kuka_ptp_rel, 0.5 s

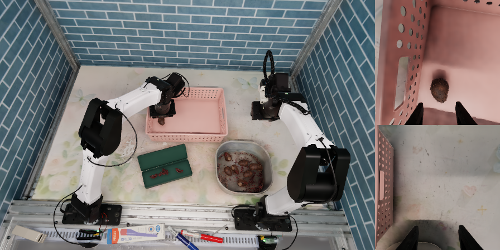R joints -1 88 70 -44 -1 -3, 374 -304 148, 45 2 -89, 4 -100 0, 48. L joints -34 124 102 -59 -15 -44, 404 90 70, 27 13 -95, 21 -98 -8, 39. Camera -143 -18 877, 53 -1 -85, 3 -100 2

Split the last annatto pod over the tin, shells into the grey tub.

R: GRIP(48.2)
L: PTP_REL {A1 0.13, A2 0.88, A3 -0.63, A4 2.13, A5 -0.16, A6 0.46}
L: GRIP(39.9)
